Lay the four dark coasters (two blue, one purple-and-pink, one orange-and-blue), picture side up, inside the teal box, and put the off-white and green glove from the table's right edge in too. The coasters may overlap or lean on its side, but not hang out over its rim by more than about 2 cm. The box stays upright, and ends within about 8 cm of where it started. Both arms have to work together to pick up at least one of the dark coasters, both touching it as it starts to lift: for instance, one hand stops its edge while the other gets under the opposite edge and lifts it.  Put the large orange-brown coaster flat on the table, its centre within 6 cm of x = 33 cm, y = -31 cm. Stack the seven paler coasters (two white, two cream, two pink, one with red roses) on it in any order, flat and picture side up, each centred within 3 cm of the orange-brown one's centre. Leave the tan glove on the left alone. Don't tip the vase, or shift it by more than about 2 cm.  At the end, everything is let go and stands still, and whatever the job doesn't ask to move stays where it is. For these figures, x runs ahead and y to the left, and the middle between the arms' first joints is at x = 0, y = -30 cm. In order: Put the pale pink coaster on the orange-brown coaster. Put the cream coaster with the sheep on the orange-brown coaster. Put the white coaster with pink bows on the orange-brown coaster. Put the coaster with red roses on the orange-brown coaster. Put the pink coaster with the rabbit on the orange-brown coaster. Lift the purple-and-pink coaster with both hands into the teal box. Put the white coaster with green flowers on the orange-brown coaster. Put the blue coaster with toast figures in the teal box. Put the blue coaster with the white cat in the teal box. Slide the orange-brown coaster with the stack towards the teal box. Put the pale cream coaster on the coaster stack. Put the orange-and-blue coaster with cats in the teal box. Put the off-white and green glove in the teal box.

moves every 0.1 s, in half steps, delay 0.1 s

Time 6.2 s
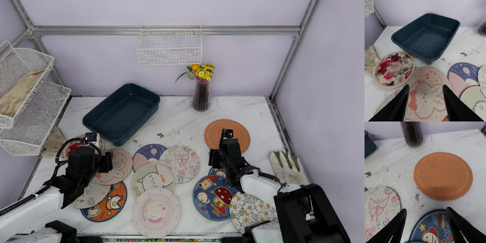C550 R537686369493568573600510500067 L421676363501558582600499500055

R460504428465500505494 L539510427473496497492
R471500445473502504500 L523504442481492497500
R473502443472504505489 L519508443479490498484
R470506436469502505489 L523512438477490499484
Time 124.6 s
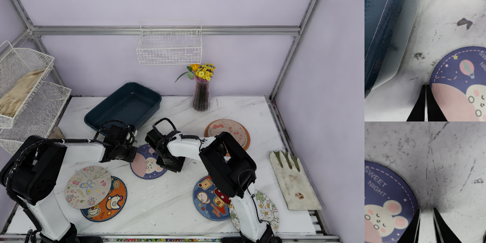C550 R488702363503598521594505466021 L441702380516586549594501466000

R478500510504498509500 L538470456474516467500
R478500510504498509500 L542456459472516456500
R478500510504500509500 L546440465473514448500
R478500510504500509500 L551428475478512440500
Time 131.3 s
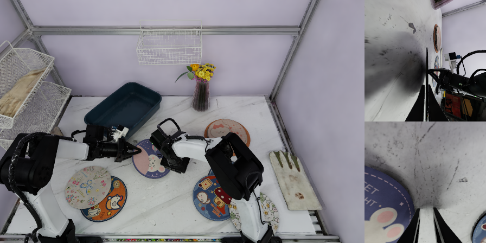C550 R493698361503598521594504465022 L455686371590540518542409492003

R517420496 L500448507503502500499
R518418495 L498424518512500499499
R516410499 L498412521514500500499
R508418504505498507500 L499438513509500499499
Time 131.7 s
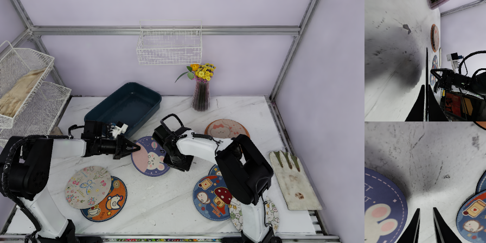C550 R497691359505598520594503465022 L455677373590539519542410488003

R502434506505498507500 L498470504
R499452506505498507500 L499494498
R497460507505498507500
R497460509506498505500
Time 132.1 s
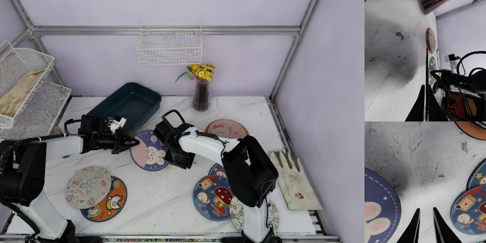C550 R497688359504598519594503465022 L455674374590539520542410486003

R497460509506498505500
R495464511507500507500
R496472508506500505500 L501496502
R498488504 L501494502
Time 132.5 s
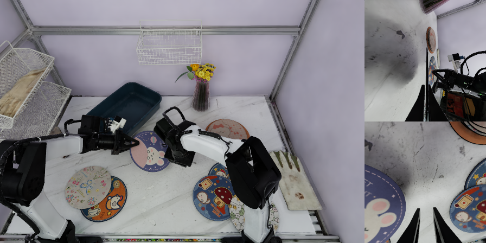C550 R497683360502598522594506466022 L454674374590539520542410487003

L501496502
R500504500
R500504500
R500504500
R500504500
R500504500
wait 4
R523498484496500501500 L495472513500492503499
R546494468491502501500 L489446527501482504499
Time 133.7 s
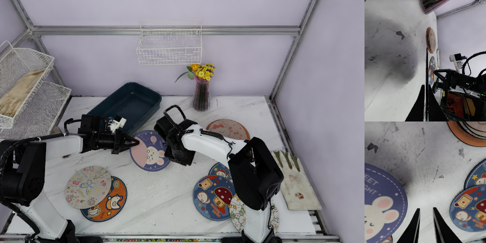C550 R497683360501597522594507466022 L454673374590539520542410488003

R549492466491502501500 L488444528501480504499
R556486461492502503500 L480440541500474507499
R558488454491502504500 L474450550496470508499
R570494444488502504500 L467452562492466510499
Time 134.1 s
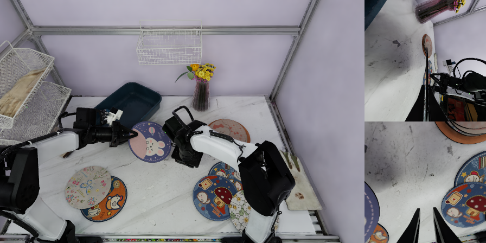C550 R506682355501598519593506463022 L453662380588539528543410489003

R554496455490500502500 L472466547494470509499
R552496456490500502493 L469468553495470511499
R556500454488498504493 L465472558494468512499
R572504442485500503495 L461466576495464511499
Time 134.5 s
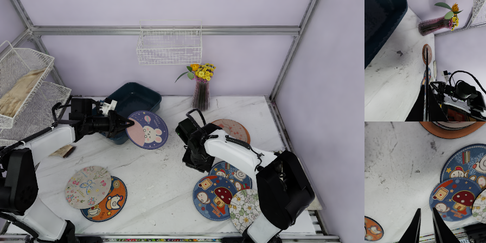C550 R515681350499599514592506461016 L450654387583541539546411495003

R556502451490500502500 L466482563495470511499
R552502452490498502500 L464502567490468510499
R555506449488498504500 L460516572487466509499
R568508440485500503500 L454512588488462511499
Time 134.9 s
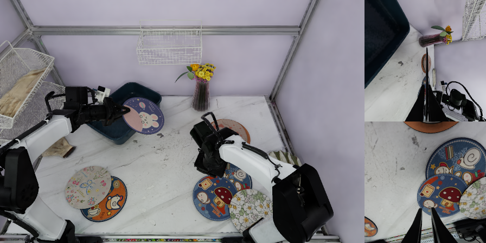C550 R525681343498599511591507459015 L446648397576543549549413501003

R553504451487500502500 L460510572492468510499
R551504450487496502493 L459512575494468509499
R554508448485496503493 L457518579492466510499
R569512438483498504500 L452522592492464510499
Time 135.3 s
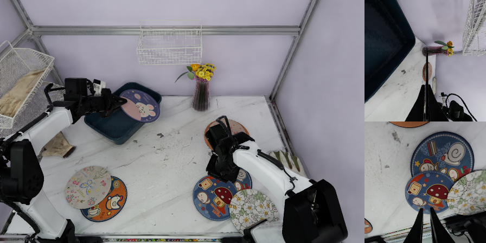C550 R534681338497600506590506456007 L441645408568545558550414508003

R551508447487496502500 L458524573492468510499
R548508447488494504500 L455530572494468509499
R552512445485494503500 L454536578495466511499
R566514437483498504500 L450540593495462511499
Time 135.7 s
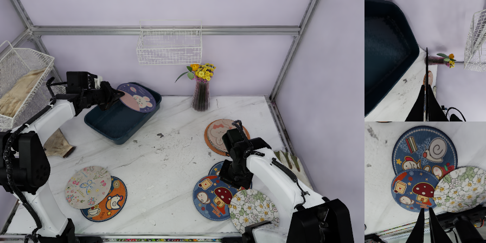C550 R544682332495600503589505454007 L437646419559547565551415515003

R548512447485494503500 L457538574495468511499
R544512445486492505492 L456548570497466509499
R548514442485492506492 L456556570498464511499
R560516436483494507500 L451566580498460511499
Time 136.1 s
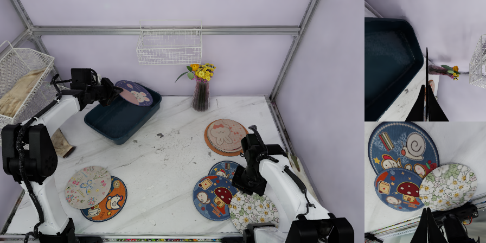C550 R554683326494600498587504451000 L432651429549551571551417524003

R541512447486492505500 L461556566500468510499
R541514447486488505500 L472552544503476508499
R546518444485488506500 L482546527505484507499
R562522435483494507500 L488552521506488505499
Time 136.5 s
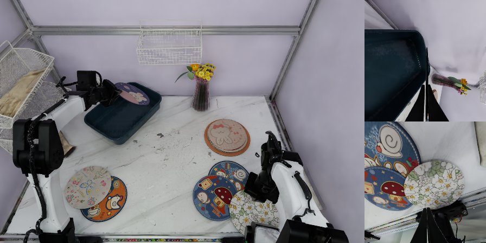C550 R564685319492600494586503449000 L429657435540552575550419530003

R564524434483492507500 L492574513502492506499
R562528432483488507500 L492590510499492506499
R562530435481486508500 L494592509498494504499
R560536439483484507500 L494586509501494504499
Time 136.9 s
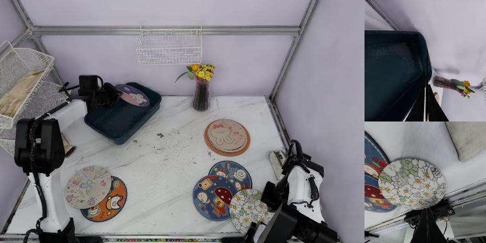C550 R576688310489599488583502444000 L428665436539552576550419530003

R560542446485484506500 L494580509501494504499
R561544448486486505500 L491576509502492506499
R541532464491486504500 L491568509502492506499
R521520481494488502500 L493562507502492506499
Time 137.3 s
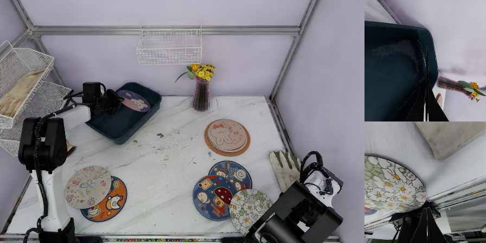C550 R586694302486597481583501445000 L428673436539552576550419530003

R503508493498488501500 L496546508501494504514
R494506495498492504500 L499534508501494504513
R490506492498494504500 L483550497496494515512
R490504492496496505500 L466572487490494524500
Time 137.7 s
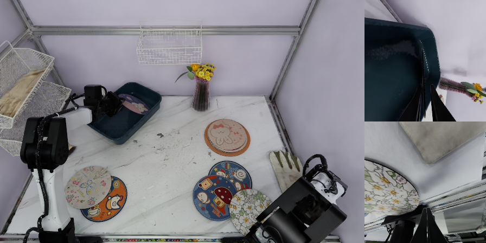C550 R588694302488597481586500448000 L428675437539551576550419529015

R490504492 L457592481486494532505
R494502495 L451606475481494533500
R492502496 L451614475478492535505
R492502496 L456616475477492533500
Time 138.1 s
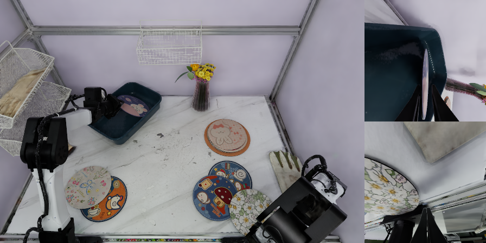C550 R587695302488597480586500449000 L424681435533557575558425531021

R495500496 L469612480478496532500
R496498498 L479608483481498528500
L472590478484498523500
L465570474487498516500
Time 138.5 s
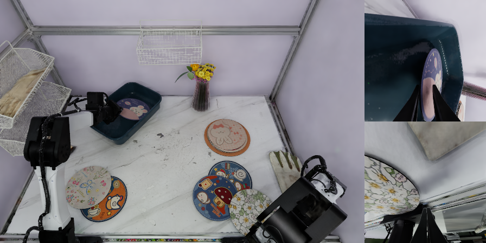C550 R586695301487597479586501449000 L421692433527565571565434536023

L455556460485496513500
L447556449479494512500
L458526461485494510500
L477492477494496509500
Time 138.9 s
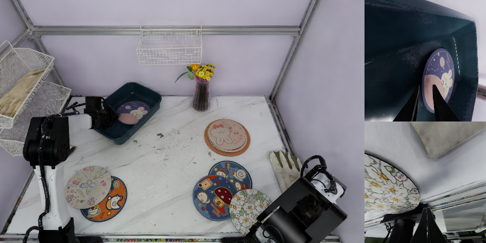C550 R586695301486597479586501449000 L415698428524571566566438542023

L489466491501498509500
L493458497504498509500
L492466499503498508500
L493474500503498508500
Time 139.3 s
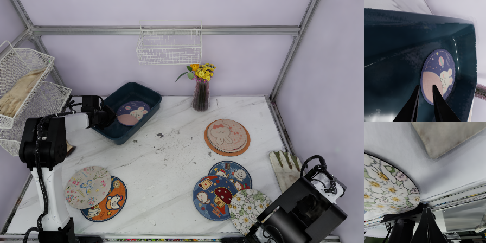C550 R586695301486597479586501449000 L415693428524571567567438542023

L491476501503498508500
L492472503503498508500
L493468505505498507500
L492464506506498508500
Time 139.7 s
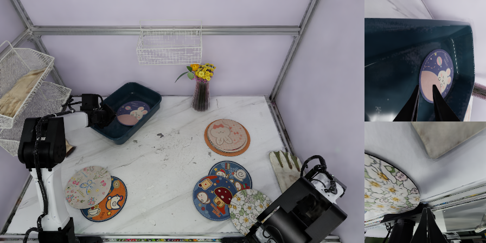C550 R586695301486597479586501449000 L415692428524571567567438541023

L492472503505498507500
L492480503503498508500
L493486500503498508500
L493488500503498508500
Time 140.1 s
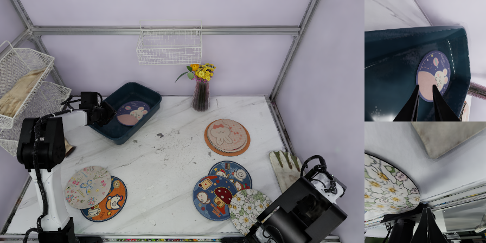C550 R586695301486597479586501449000 L415689429524570567567438541023

L493488500503498508500
L493488500503498508500
L493490500502498506500
L494494499
L496500498
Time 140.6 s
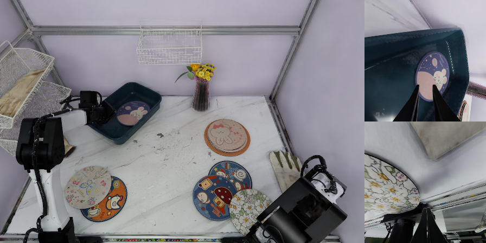C550 R586695301486597479586501449000 L415688429523569568568438540023

L499504498
L499504498
L502504499
L502504499
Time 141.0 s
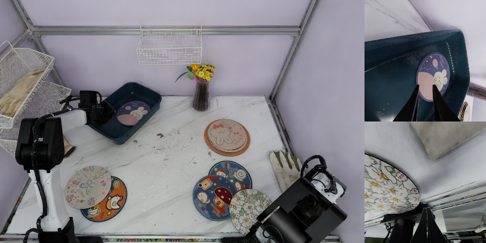C550 R586695301486597479586501449000 L414688429522570568568439540023

L502504499
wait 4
R501516502
R504528502
R504530502
R499532498
R496530498
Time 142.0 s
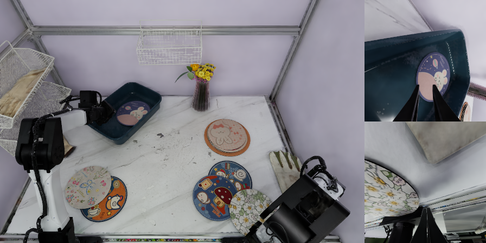C550 R587697302486597479586501449000 L414688429522570568568439540023

R496526498
R496524498
R499522498
R496524498
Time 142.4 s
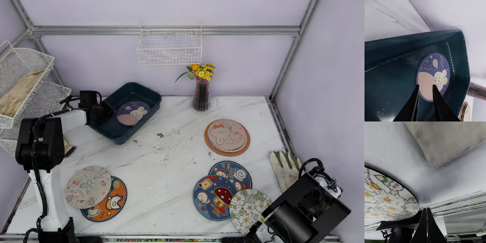C550 R587700302487597479586501450000 L414688429522570568568439540023

R496524498
R496524498
R496522498
R496518498
